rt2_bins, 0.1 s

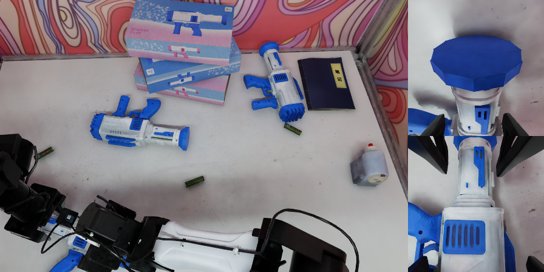R 187 199 52, 22 61 -76, 94 -34 0, 92. L 217 296 59, -11 -15 -98, 94 -33 -5, 56. Camera 20 -17 795, 49 -3 -87, -3 -100 2

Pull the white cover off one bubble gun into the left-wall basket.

0 128 129 127 128 128 128 11 128 128 128 128 128 128 106
